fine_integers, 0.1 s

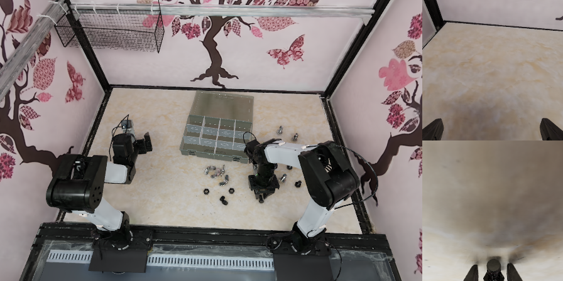R 170 -189 17, -30 -3 -95, 9 -100 0, 24. L 387 321 93, 91 10 -39, 12 -99 1, 88. Camera -161 0 897, 55 1 -83, 3 -100 0
16987,-18853,1742,30874,1386,-4689,2407,38685,32061,9267,-25728,-1655,-17004,8820

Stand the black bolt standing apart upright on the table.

16962,-18884,1740,30870,1434,-4688,1922,38697,32088,9291,-25714,-1666,-17011,8820
